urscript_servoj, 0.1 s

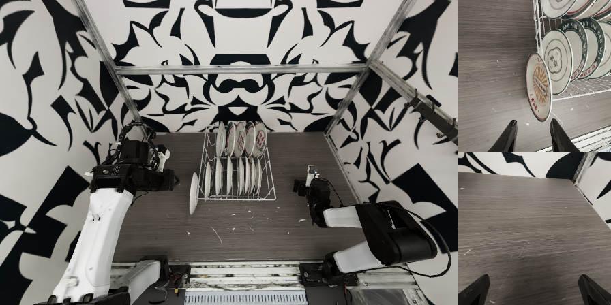R joints 6 91 19 45 17 0, 369 -317 66, 87 -21 -44, -16 -98 14, 90. L joints 3 67 75 -69 17 1, 262 262 247, 43 -29 -85, -11 -96 27, 34. Camera -53 68 803, 63 -1 -78, -1 -100 1
servoj([0.1054, 1.5848, 0.3288, 0.7779, 0.3009, 0.0025]) # right
rq_move(0) # right
servoj([0.0525, 1.1765, 1.3115, -1.2092, 0.2944, 0.0100]) # left
rq_move(159) # left

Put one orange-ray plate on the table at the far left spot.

servoj([0.0071, 1.2183, 1.3336, -1.3297, 0.3558, 0.0276]) # left
rq_move(160) # left
